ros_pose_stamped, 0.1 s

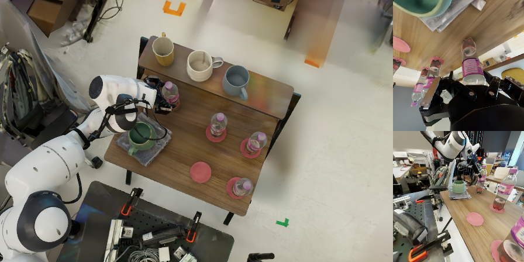R 729 165 154, 42 -45 -79, 72 69 -1, 88. Camera 391 -90 1264, 22 10 -97, 40 -91 0
pose: {position: {x: 0.7291, y: 0.1655, z: 0.1539}, orientation: {x: 0.368, y: 0.871, z: -0.130, w: 0.297}}
gripper: {position: 0.0876}

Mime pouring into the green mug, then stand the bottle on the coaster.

pose: {position: {x: 0.7460, y: 0.1661, z: 0.1437}, orientation: {x: 0.360, y: 0.871, z: -0.129, w: 0.308}}
